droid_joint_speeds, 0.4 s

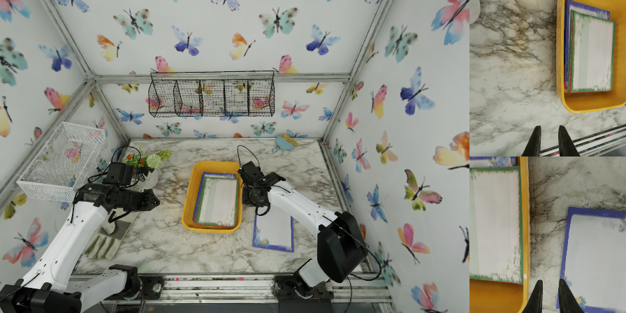R joints 35 88 67 -52 7 36, 281 -133 136, 32 8 -94, -4 -99 -10, 19. L joints -7 66 63 -64 16 -10, 238 229 206, 35 -31 -89, -7 -95 30, 20. Camera -120 -65 901, 63 0 -77, -1 -100 -1

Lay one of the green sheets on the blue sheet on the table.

[0.13, 0.23, 0.26, -0.12, 0.10, 0.10, 0.79, 0.00, 0.00, 0.00, 0.00, 0.00, 0.00, 0.77]
